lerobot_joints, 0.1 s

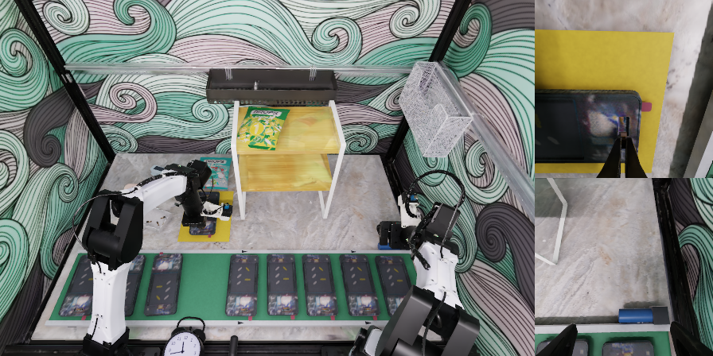R joints -32 75 46 -24 -22 -25, 314 -433 142, 69 1 -72, 0 -100 -1, 90. L joints -19 126 96 -61 5 69, 386 151 38, -3 -7 -100, -100 -1 3, 4. Camera -130 -60 887, 65 -1 -76, 0 -100 1
{"right_j1.pos": -32.4, "right_j2.pos": 74.6, "right_j3.pos": 46.1, "right_j4.pos": -23.9, "right_j5.pos": -21.9, "right_j6.pos": -24.9, "right_grip.pos": 97, "left_j1.pos": -18.6, "left_j2.pos": 125.6, "left_j3.pos": 96.3, "left_j4.pos": -61.2, "left_j5.pos": 4.8, "left_j6.pos": 69.4, "left_grip.pos": 4}

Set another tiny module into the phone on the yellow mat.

{"right_j1.pos": -32.4, "right_j2.pos": 74.6, "right_j3.pos": 46.1, "right_j4.pos": -23.9, "right_j5.pos": -21.9, "right_j6.pos": -24.9, "right_grip.pos": 97, "left_j1.pos": -18.5, "left_j2.pos": 124.9, "left_j3.pos": 95.7, "left_j4.pos": -59.8, "left_j5.pos": 5.9, "left_j6.pos": 69.5, "left_grip.pos": 1}
